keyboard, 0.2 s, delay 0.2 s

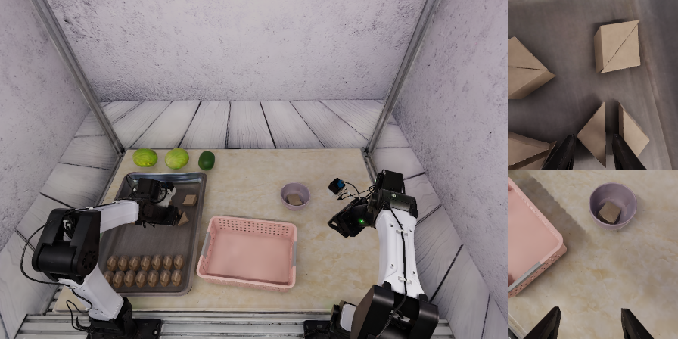R 238 697 429, -36 82 44, 78 1 63, 55. L -315 860 543, 22 88 42, 97 -13 -22, 32. Camera 887, -1 74 67, 100 2 0

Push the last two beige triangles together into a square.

L> d11 f3 s1 k8 e1 j5 z4
